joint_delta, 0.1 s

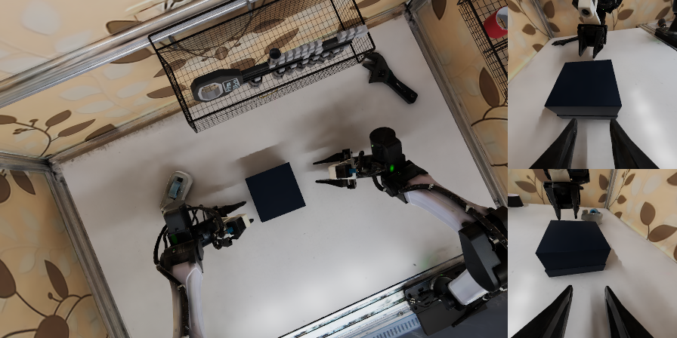R joints 5 121 60 15 -59 -45, 422 -120 62, 28 89 -36, 96 -27 7, 41. L joints -8 123 79 -28 63 77, 403 105 80, 2 -90 -44, -99 2 -10, 41. Camera 451 61 976, 5 -3 -100, -40 -91 0

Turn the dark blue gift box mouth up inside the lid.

R510538565348454407499 L512568559421544543498
